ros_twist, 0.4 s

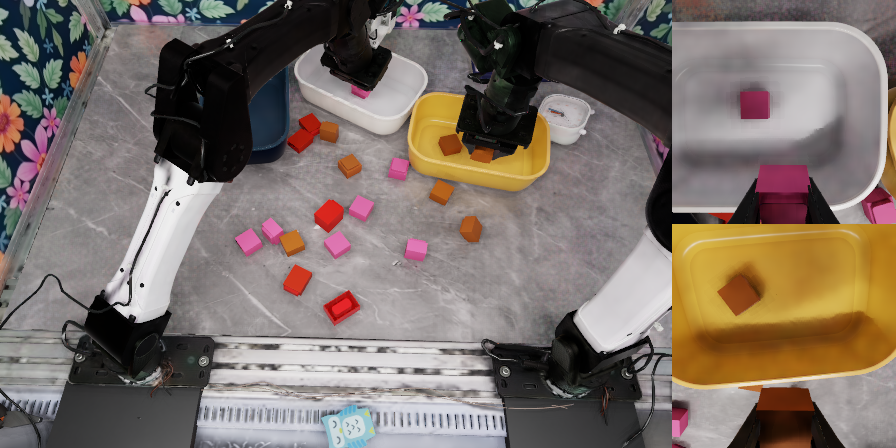R 322 -201 117, 14 -7 -99, -30 -95 3, 31. L 481 -11 102, 35 -20 -92, -52 -86 0, 31. Camera -133 20 693, 48 2 -88, 3 -100 0

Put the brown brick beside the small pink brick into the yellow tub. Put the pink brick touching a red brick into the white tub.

right_twist: {linear: {x: 0.095, y: -0.066, z: -0.005}, angular: {x: 0.01, y: -0.01, z: 0.06}}
right_gripper: {position: 0.019}
left_twist: {linear: {x: 0.026, y: -0.007, z: -0.087}, angular: {x: -0.02, y: -0.06, z: -0.01}}
left_gripper: {position: 0.019}
